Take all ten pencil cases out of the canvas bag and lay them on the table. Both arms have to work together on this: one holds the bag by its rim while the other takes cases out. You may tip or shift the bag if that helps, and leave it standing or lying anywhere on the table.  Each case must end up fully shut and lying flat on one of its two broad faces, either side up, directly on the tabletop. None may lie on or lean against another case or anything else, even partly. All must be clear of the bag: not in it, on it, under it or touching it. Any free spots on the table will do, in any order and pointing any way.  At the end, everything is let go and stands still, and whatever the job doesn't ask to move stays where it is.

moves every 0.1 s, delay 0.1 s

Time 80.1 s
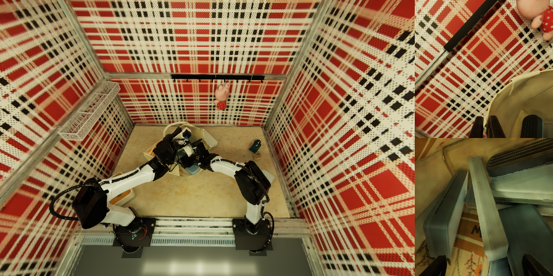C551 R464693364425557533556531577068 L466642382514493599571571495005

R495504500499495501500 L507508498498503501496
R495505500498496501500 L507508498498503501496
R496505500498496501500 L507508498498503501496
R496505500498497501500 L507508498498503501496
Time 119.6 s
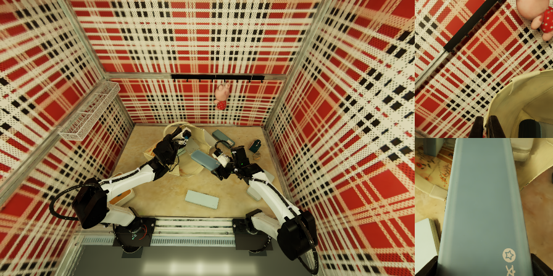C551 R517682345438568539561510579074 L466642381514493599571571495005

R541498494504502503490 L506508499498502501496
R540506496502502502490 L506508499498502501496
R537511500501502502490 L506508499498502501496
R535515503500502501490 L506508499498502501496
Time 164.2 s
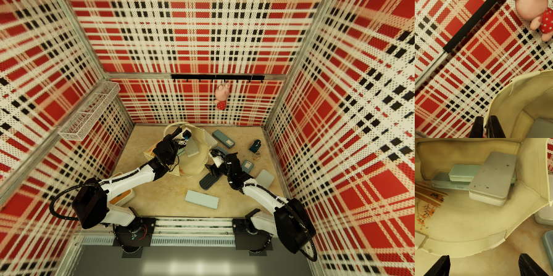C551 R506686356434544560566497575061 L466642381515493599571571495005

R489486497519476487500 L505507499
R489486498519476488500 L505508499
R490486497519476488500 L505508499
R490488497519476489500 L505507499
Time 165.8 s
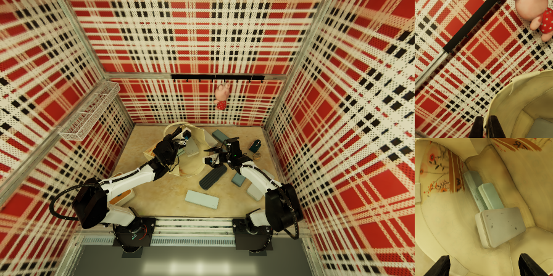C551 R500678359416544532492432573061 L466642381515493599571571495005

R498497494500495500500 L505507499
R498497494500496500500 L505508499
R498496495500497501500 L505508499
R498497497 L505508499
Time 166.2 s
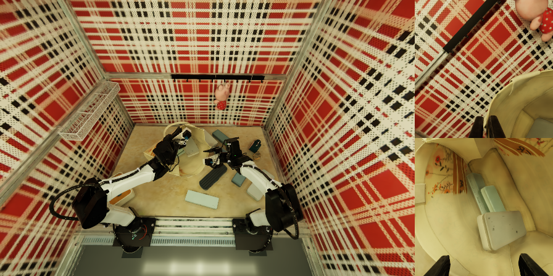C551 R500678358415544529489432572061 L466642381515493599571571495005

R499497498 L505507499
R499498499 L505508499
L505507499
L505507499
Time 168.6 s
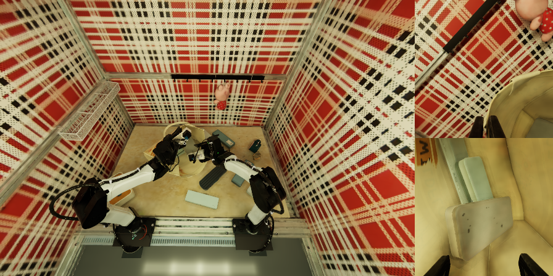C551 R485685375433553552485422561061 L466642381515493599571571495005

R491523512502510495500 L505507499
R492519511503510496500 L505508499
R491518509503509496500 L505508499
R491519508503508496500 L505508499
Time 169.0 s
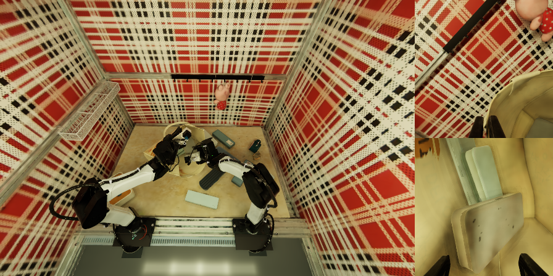C551 R482692376440557556484423561061 L466642381515493599571571495005

R494517508502507497500 L505507499
R495514508502507498500 L505508499
R496513507502506498500 L505508499
R495513506502505498500 L505508499
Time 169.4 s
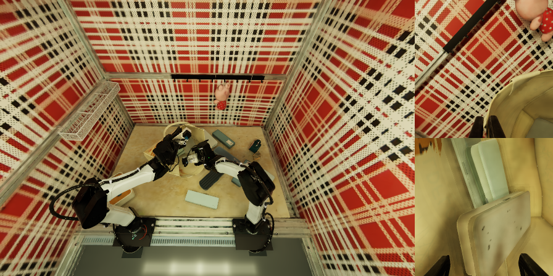C551 R480696376445558559484423561061 L466642381515493599571571495005

R494513505502505498500 L505508499
R495513505502505498500 L505508499
R496510505501504499500 L505507499
R498508505501503500500 L505507499
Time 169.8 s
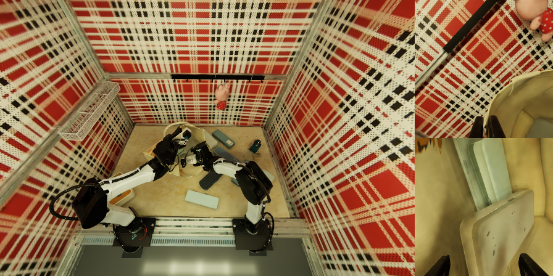C551 R479699376447559561484422561061 L466642381515493599571571495005

R498506505501503500500 L505507499
R498506505 L505507499
R499507504 L505507499
R499507504 L505508499
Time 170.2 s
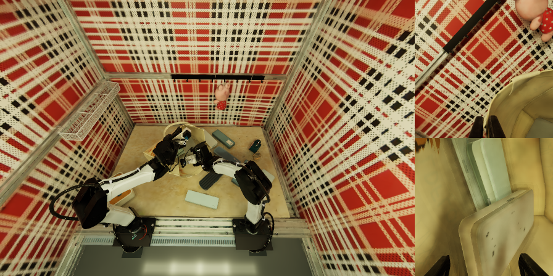C551 R478698377448558562485422561061 L466642381515493599571571495005

R499507502 L505508499
R499505501 L505508499
L505508499
L505507499
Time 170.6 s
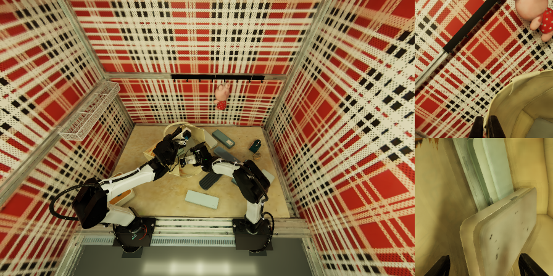C551 R478700378449559563486422561061 L466642381515493599571571495005

L505507499
L505507499
R501502499 L505508499
R501502499 L505507499
R500502499 L505508499
L505507499
L505508499
L505508499
R494509501503505497500 L505507499
R487516503506511494500 L505508499
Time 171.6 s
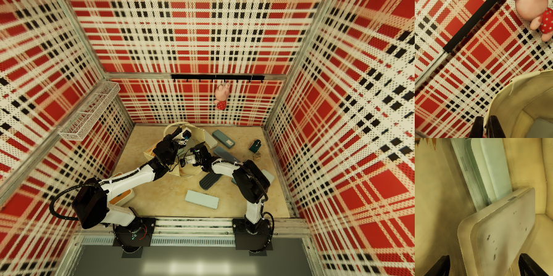C551 R478700378450558564486421560061 L466642381515493599571571495005

R487516505510516492500 L505508499
R491507510513519493500 L505507499
R499493520517521495500 L505508499
R503486527519523496500 L505507499
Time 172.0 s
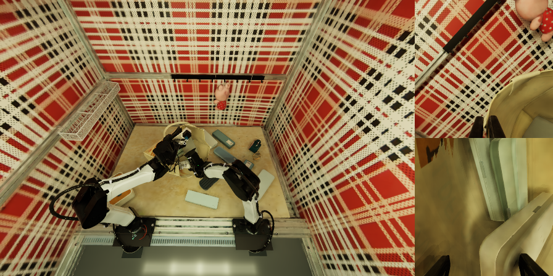C551 R472708376461558572484419557061 L466642381515493599571571495005

R503488533518520497500 L505508499
R502492536516517498500 L505508499
R503492528511512499500 L505508499
R504490518508508499500 L505507499
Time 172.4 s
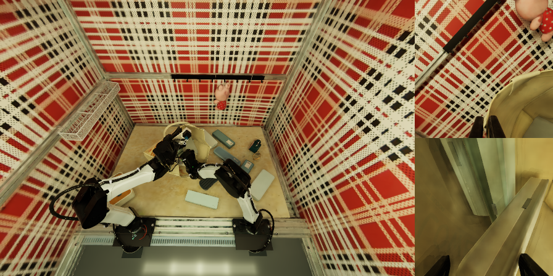C551 R471709384476548585489412547062 L467642381515493599571571495005

R505489509505504499500 L505507499
R504490507504503499500 L505507499
R503491507503502499482 L505507499
R503492506503502499482 L505507499
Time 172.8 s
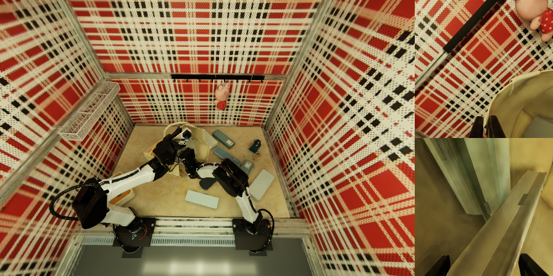C551 R472708386480545587491411544058 L467642381515493599571571495005

R502493505502501500490 L505508499
R503500501 L505507499
R502501500 L505508499
L505508499
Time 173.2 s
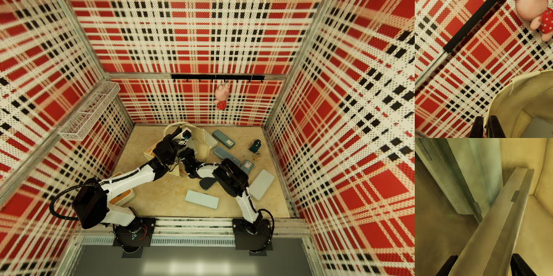C551 R471706387481543588491410542047 L466642381515493599571571495005

R501498502505500501494 L505507499
R501495503511500502494 L505507499
R501493503516500504491 L505508499
R499493503519499504493 L505507499
R497492504521499505491 L505508499
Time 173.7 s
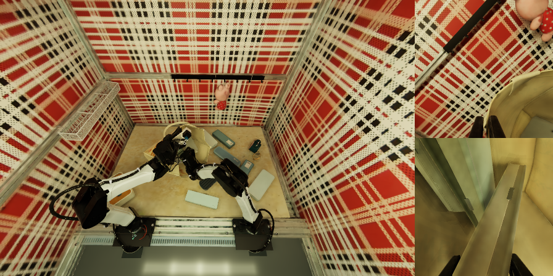C551 R472704388481534592493406533042 L466642381515493599571571495005

R496489504522499506492 L505508499
R495489502516498505460 L506508499
R495491500510497503463 L506507499498502501496
R495500497504496499468 L507507499498503501496
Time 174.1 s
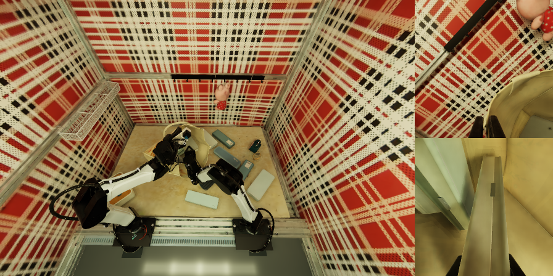C551 R473700390482514597499401515032 L466642381514493599571571495005

R497508496501497498470 L507508499498502501496
R497508496500497499470 L507507499498503501496
R497508496500497499470 L507507499498503501496
R505499489499493494490 L507508499498503501496
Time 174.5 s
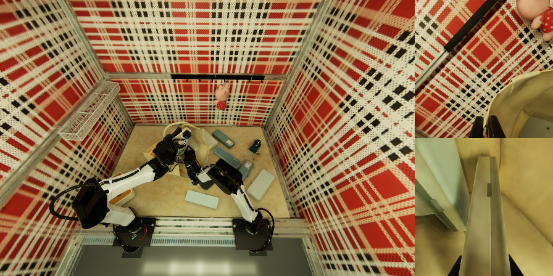C551 R472700390482512598498401512030 L466642381514493599571571495005

R513490482498490488490 L507508499498502501496
R522478473498486483490 L507508499498502501496
R527460469499485482490 L506507499498502501496
R529458469500487484490 L506508499498502501496
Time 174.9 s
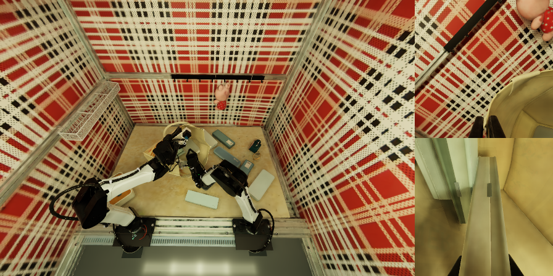C551 R477700383473518595484402514030 L466642381514493599571571495005

R526460470501488486490 L506508499498502501496
R523465470501489487490 L506508499498502501496
R523470468501491488490 L506507499498502501496
R524471468501493490490 L506508499498502501496
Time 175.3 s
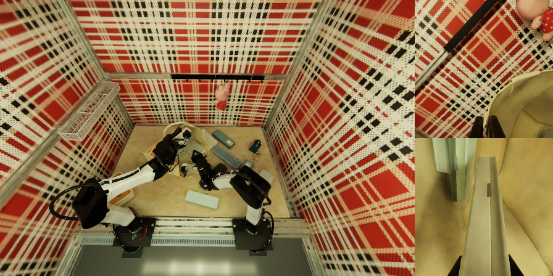C551 R485690373464523590468406512030 L466642381514493599571571495005

R525470468501494492490 L506508499498502501496
R517477478500496495490 L506507499498502501496
R520473471500496496490 L506508499498502501496
R523470462500496496490 L506508499498502501496
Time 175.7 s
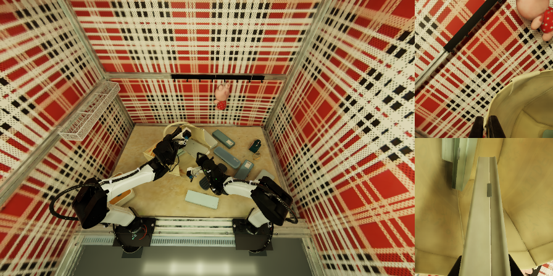C551 R492683365461525588461408509030 L466642381514493599571571495005

R527464449500496497490 L506507499498502501496
R525456444501495500490 L506508499498502501496
R518471462 L506508499498502501496
R515493481498501498490 L506508499498502501496
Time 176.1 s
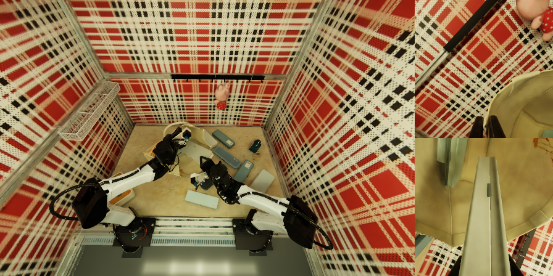C551 R498669350453522585461408503030 L466642381514493599571571495005

R510510496496504496490 L506507499498502501496
R508511499497504496490 L506508499498502501496
R506502499499503499490 L506507499498502501496
R505496499500503501490 L506508499498502501496
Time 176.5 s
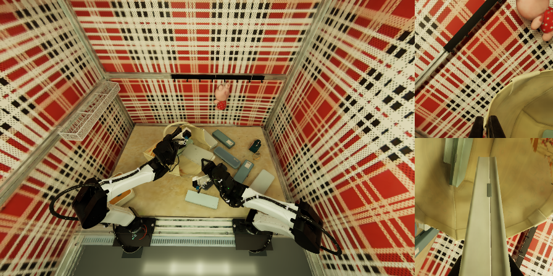C551 R499670347454527585457410505030 L466642381514493599571571495005

R504494499501502502490 L506508499498502501496
R503493499501502503490 L506507499498502501496
R502493500501501503490 L506507499498502501496
R501496500 L506507499498502501496
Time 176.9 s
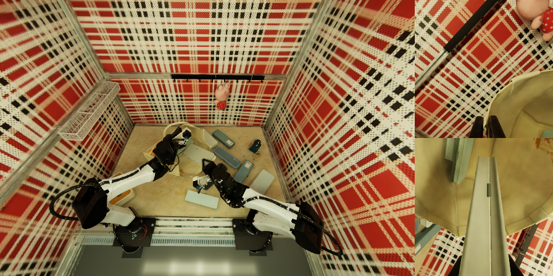C551 R501670347456527586457410506030 L466642381514493599571571495005

L506507499498502501496
L506508499498502501496
L506507499498502501496
R503488482499497501490 L506508499498502501496
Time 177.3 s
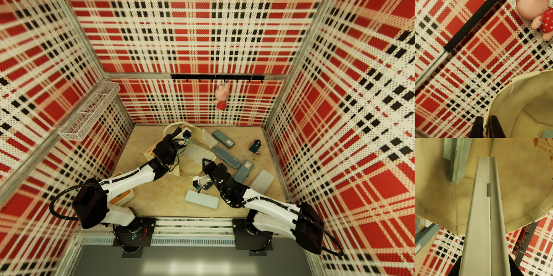C551 R501669347456526586458410506030 L466642381514493599571571495005

R506476463499494501490 L506507499498502501496
R507471453499492501490 L506508499498502501496
R508473455498492500490 L506508499498502501496
R508481463497494498490 L506508499498502501496
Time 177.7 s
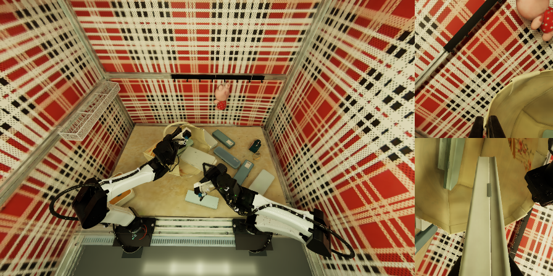C551 R501662335447523582462408501030 L466642381514493599571571495005

R501489464495493495490 L506507499498502501496
R494492463494491495490 L506507499498502501496
R489491463494490496490 L506508499498502501496
R482496468494491496490 L506508499498502501496
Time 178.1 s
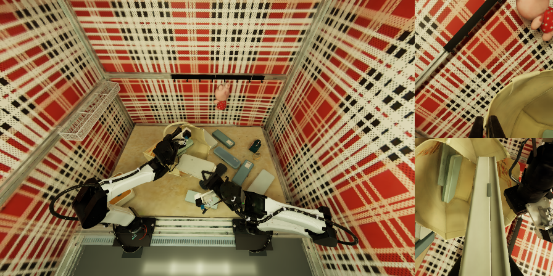C551 R500657322438526574461408500030 L466642381514493599571571495005

R476501472494492496490 L506508499498502501496
R472503475494493497490 L506508499498502501496
R467512482494495496490 L506508499498502501496
R466514488495496497490 L506507499498502501496
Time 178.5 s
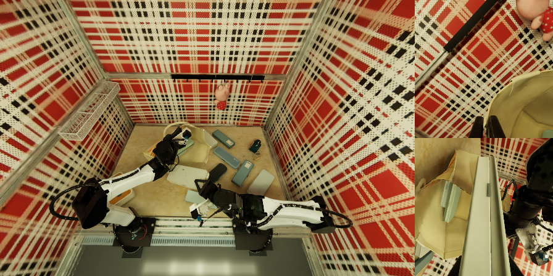C551 R491658311431532564458409500030 L466642381514493599571571495005

R464514492495498498490 L506507499498502501496
R462511495495498501490 L506507499498502501496
R458509496495498503490 L506508499498502501496
R458510498496499504490 L506508499498502501496
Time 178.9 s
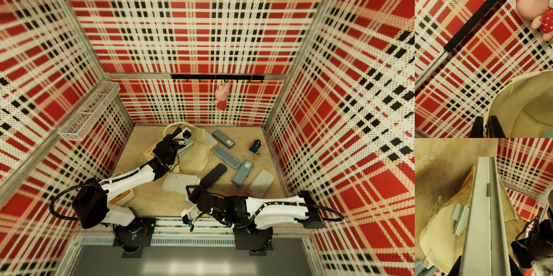C551 R482668309433542561449414504030 L466642381514493599571571495005

R458511500496500504490 L506507499498502501496
R458512502496500505490 L506507499498502501496
R458511502496501505490 L506508499498502501496
R457512503496501505490 L506507499498502501496
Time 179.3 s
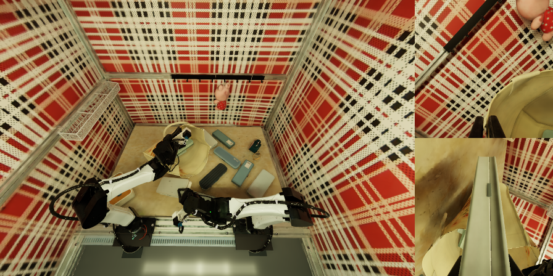C551 R471678309435547560446416507030 L466642381514493599571571495005

R456513503496500505490 L506508499498502501496
R457514503497500505490 L506508499498502501496
R458516503497500505490 L506507499498502501496
R458518503497500505490 L506507499498502501496
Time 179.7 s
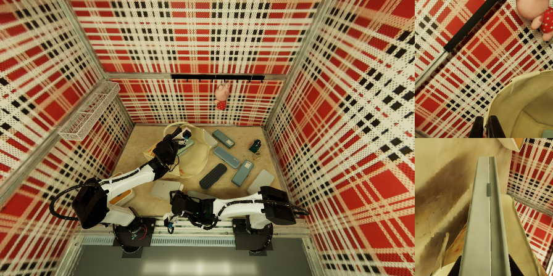C551 R460686309436550558445417510030 L466642381514493599571571495005

R461516503497500505490 L506508499498502501496
R465515504497500505490 L506507499498502501496
R469515504497500505490 L506507499498502501496
R474516504498500505490 L506508499498502501496
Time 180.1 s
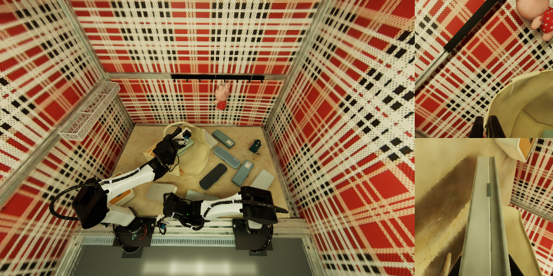C551 R451695309436551557445417512031 L466642381514493599571571495005

R479518503498500505490 L506508499498502501496
R485511503499500504490 L506508499498502501496
R488503503499500504490 L506507499498502501496
R491499503499500503514 L506507499498502501496
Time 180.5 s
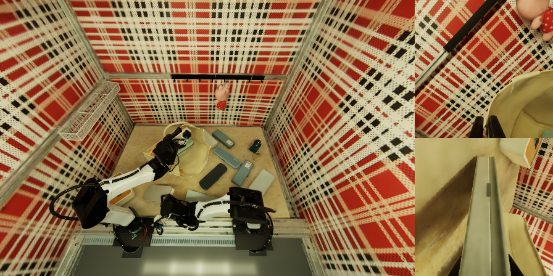C551 R447701309435551556446417513031 L466642381514493599571571495005

R493499503499500503507 L506507499498502501496
R494500503500500502506 L506507499498502501496
R495502503 L506508499498502501496
R496503503 L506507499498502501496
